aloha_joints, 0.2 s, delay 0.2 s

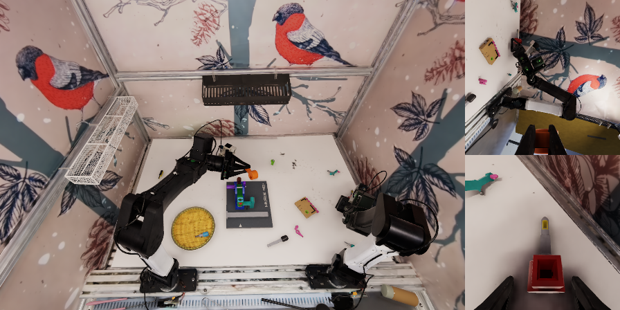R joints -28 94 18 36 2 2, 296 -473 13, 64 -39 -65, -52 -85 0, 55. L joints -22 95 71 -9 69 -68, 319 13 276, -6 -98 -19, 16 -20 97, 14. Camera -119 63 883, 64 0 -77, -2 -100 -1
[-0.376, 1.653, 1.232, -0.157, 1.212, -1.192, 0.16, -0.497, 1.646, 0.318, 0.631, 0.037, 0.032, 0.62]

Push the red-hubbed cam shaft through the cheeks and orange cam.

[-0.376, 1.653, 1.232, -0.157, 1.212, -1.192, 0.00, -0.502, 1.657, 0.315, 0.676, 0.038, 0.039, 0.62]
